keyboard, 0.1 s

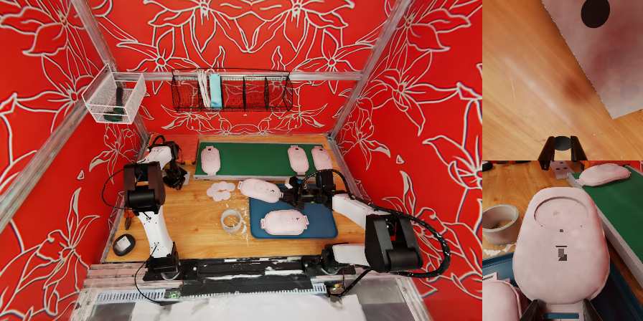R 197 748 413, -85 46 26, 29 0 96, 37. L -283 813 488, 1 100 -8, 58 6 81, 16. Camera 856, 2 78 63, 100 -2 0

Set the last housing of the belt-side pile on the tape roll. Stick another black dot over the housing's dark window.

R> a10 s8 e2 x13 L> d4 r1 s6 e1 x5
